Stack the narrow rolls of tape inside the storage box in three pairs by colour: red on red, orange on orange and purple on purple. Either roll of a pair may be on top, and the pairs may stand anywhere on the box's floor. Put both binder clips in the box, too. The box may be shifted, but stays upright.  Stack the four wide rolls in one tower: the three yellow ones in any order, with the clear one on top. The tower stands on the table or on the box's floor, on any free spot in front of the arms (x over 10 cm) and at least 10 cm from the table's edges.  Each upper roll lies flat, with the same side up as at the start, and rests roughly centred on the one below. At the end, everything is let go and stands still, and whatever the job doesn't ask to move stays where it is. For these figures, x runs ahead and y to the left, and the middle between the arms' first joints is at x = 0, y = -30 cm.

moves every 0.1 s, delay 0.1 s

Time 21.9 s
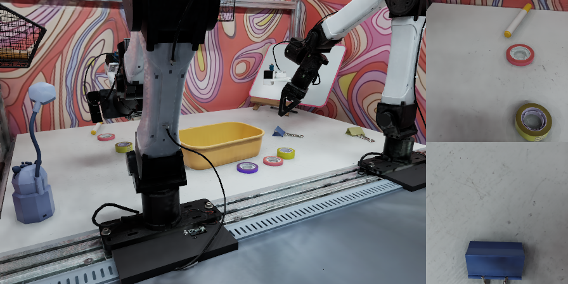C519 R554567504459591513533502594076 L437548442445539574580500560092

R490536509504503502500
R492526509506502503500
R495518506505502503500
R497514504503502503500
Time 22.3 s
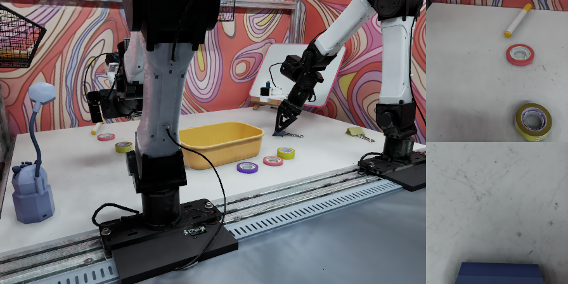C519 R553578504459590513534502594076 L437548442445539574580500560092

R497510504501502503500
R496507504
R495505504
R496505504
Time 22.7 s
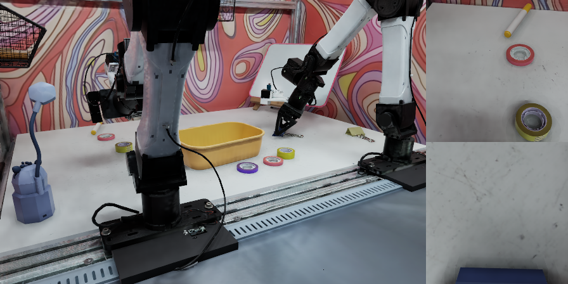C519 R553580504457589515534501594076 L437548442445539574580500560092

R497506503
R498506503
R498505502
R499502502
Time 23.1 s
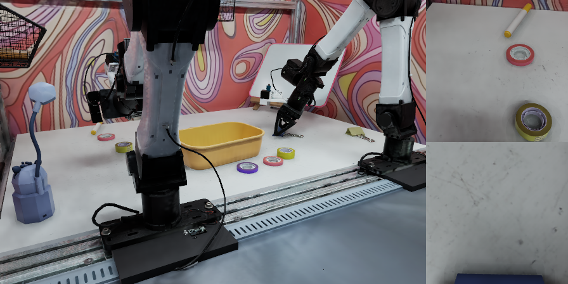C519 R552581504457589515534501594076 L437548442445539574580500560092

R499500502
R499499501
hold
hold
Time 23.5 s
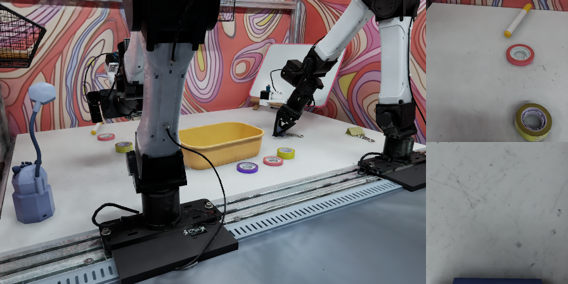C519 R552581505457589515535501594076 L437548442445539574580500560092

hold
R498502502502500499500
R497504503504499498500
R500508500503500498500
R504511496502500497500
R504510494
R504509494
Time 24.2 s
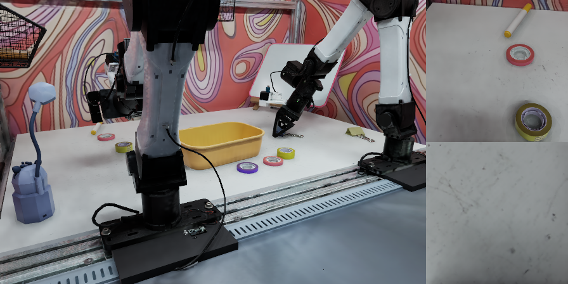C519 R551582506456588517536500593076 L437548442445539574580500560092

R505509493500499496500
R506509493499499496500
R506509493499499496500
R506509493499499496500
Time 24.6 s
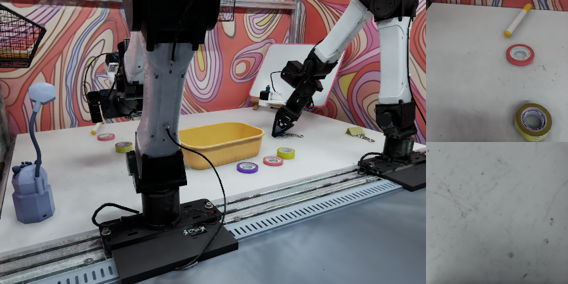C519 R551582506455588518536499593076 L437548442445539574580500560092

R506509493499499496500
R506509493499500496500
R506509492499500495465
R506509492498500495465
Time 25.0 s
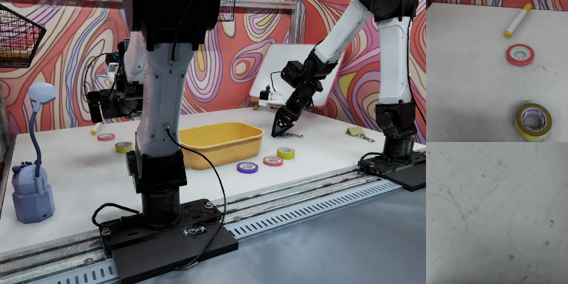C519 R551582506454587518536499593068 L437548442445539574580500560092

R508508495499500495482
R510508496499501495493
R510509495499501495493
R510508495499501495493
R510508495499501495490
R510509495498501494490
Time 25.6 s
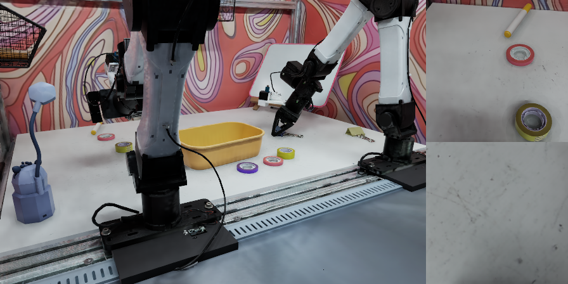C519 R550582505454587518535500594049 L437548442445539574580500560092

R510509496498501494490
R510508496499501494490
R510508496499501494490
R510508496498501495490
R510509496498501494490
R510508495498501494490
R505502498499501498490
R500495500500500501490
R500490500
R501486500
R501481501
R500476502
R499473503
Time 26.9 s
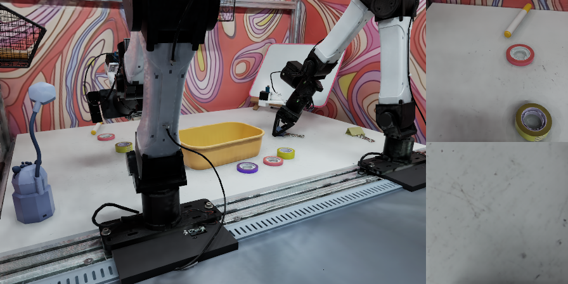C519 R551582504455588516535501594049 L437548442445539574580500560092

R497470506503500502490
R496472507504500503490
R496477507504500503490
R497481507504500503490
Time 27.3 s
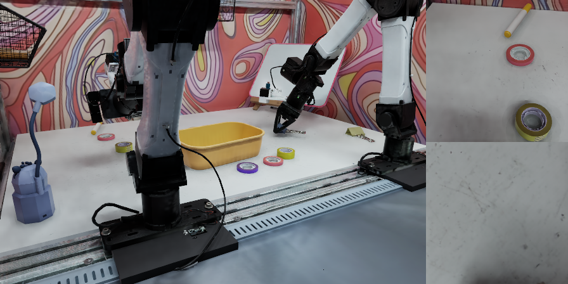C519 R551579504456588515535502594049 L437548442445539574580500560092

R496482507504500503490
R496481508505500503490
R496481508505500503490
R496483508504500503490
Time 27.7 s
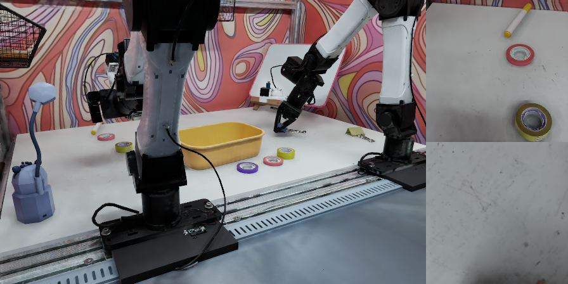C519 R551578504455588515535502594049 L437548442445539574580500560092

R496488506503500502490
R498496502
hold
hold
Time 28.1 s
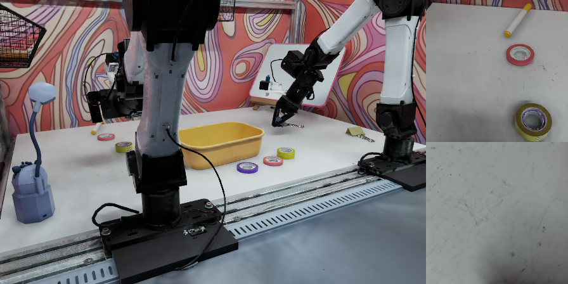C519 R550574506453587518535499594049 L437548442445539574580500560092

hold
R494493493500498500490
R487485487500496500490
R474474474500489500490
R462467464500483500490
R454467453499477500490
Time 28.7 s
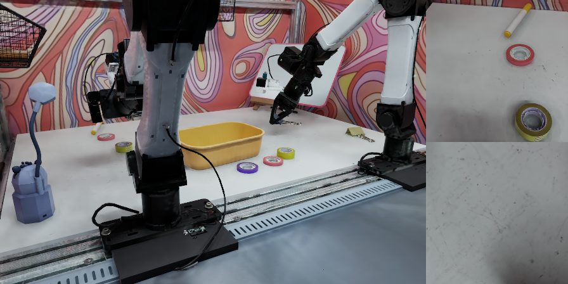C519 R545569501452587515528499596049 L437548442445539574580500560092

R453472446498473499490
R453478440497469498490
R452482438497467497490
R451488437496465496490
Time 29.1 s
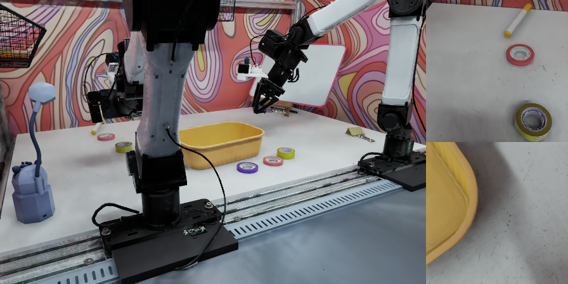C519 R528557485448585503500496600049 L437548442445539574580500560092

R451495436496464495490
R452500435496465494490
R452501435496466495490
R455503438496470495490
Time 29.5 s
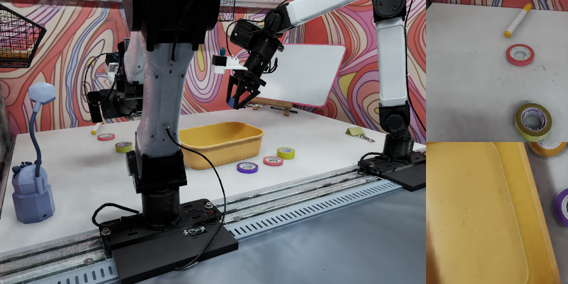C519 R509550467451586485464496593049 L437548442445539574580500560092

R459506442496473495490
R471510454496481495490
R481512465497486495490
R494514479497492494490
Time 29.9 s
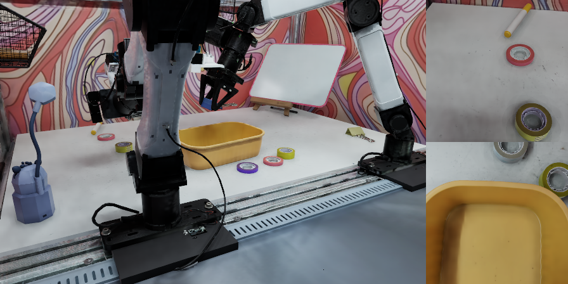C519 R495548450457586473442496581049 L437548442445539574580500560092

R499513489497495495490
R501513493497497496490
R501513494497498496490
R500512494497498497490
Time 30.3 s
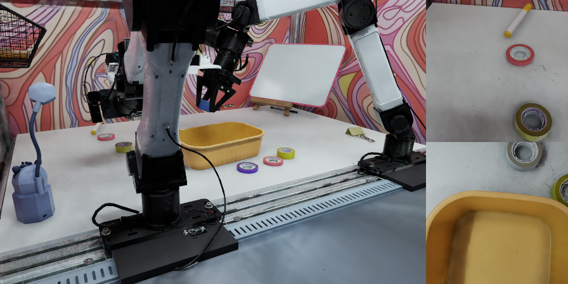C519 R494548448459587471439497579049 L437548442445539574580500560092

R500512494497498497490
R500511495498498497490
R500507496
R500502497
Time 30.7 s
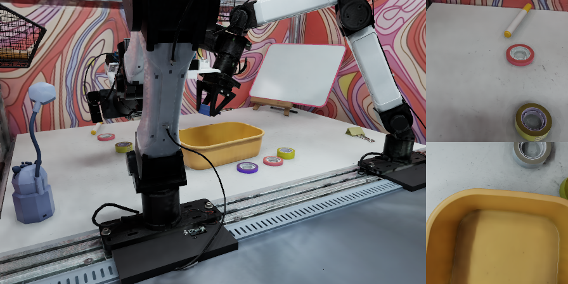C519 R494552447462587469438501578049 L437548442445539574580500560092

R499498498
R499498499
hold
hold
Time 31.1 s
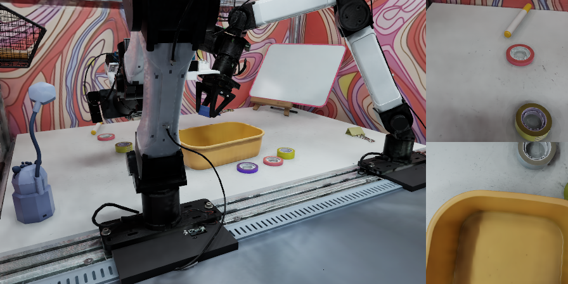C519 R494552446463587468437501578049 L437548442445539574580500560092

hold
R490508499501501502490
R480516498502503503490
R471537490501502502490
R466556485
R472564486501503500490
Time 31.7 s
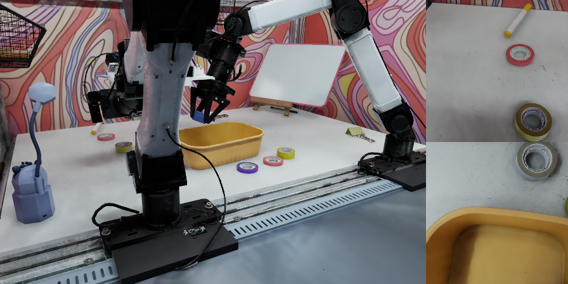C519 R489557443462587468436500577049 L437548442445539574580500560092

R480563491502504501490
R490547499502504503490
R493533505502504505490
R494519506501504505490
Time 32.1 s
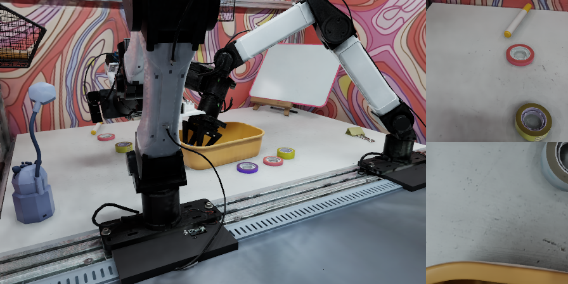C519 R486576438464587467435503576049 L437548442445539574580500560092

R496513504500503504490
R497508504500503503490
R499507504500503502490
R500505504500503501490
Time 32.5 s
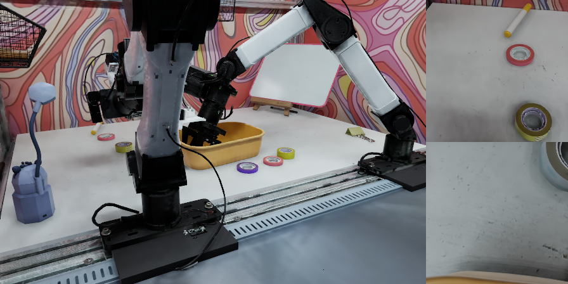C519 R485579438461586468436500577049 L437548442445539574580500560092

R500504504
R500504504
R501504504
R501503504
